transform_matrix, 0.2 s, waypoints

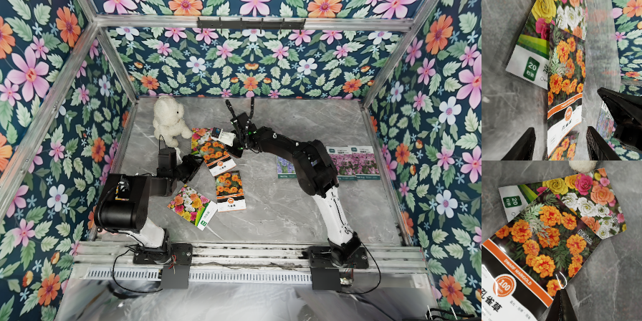R 424 102 53, 28 56 -78, 95 -27 15, 0. L 343 209 54, 65 -49 -58, 33 -50 80, 49. Camera -150 37 948, 50 0 -87, 2 -100 0
right matrix: 0.119 0.952 0.283 0.424 0.783 -0.265 0.563 0.102 0.611 0.154 -0.776 0.053; gripper: 0.000
left matrix: 0.679 0.334 0.653 0.343 0.716 -0.497 -0.490 0.209 0.160 0.801 -0.577 0.054; gripper: 0.049

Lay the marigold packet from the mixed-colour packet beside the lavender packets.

right matrix: 0.113 0.951 0.288 0.425 0.780 -0.264 0.567 0.103 0.615 0.160 -0.772 0.053
left gripper: 0.050
